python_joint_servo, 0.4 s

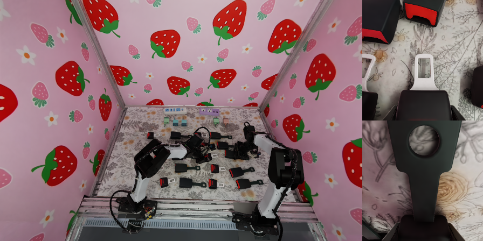R joints 4 113 75 -50 -16 97, 358 -233 22, 2 29 -96, -100 6 0, 47. L joints -41 116 65 0 23 26, 323 -53 21, 19 -67 -72, -96 -27 0, 53. Camera -108 49 903, 62 9 -78, 13 -99 -1
right.servo_j([0.073, 1.973, 1.310, -0.870, -0.287, 1.700])
right.gripper.move(0.047)
left.servo_j([-0.709, 2.031, 1.139, -0.004, 0.401, 0.454])
left.gripper.move(0.053)

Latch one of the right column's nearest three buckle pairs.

right.servo_j([0.088, 1.964, 1.312, -0.927, -0.290, 1.591])
right.gripper.move(0.035)
left.servo_j([-0.742, 2.083, 1.247, -0.083, 0.427, 0.496])
left.gripper.move(0.040)
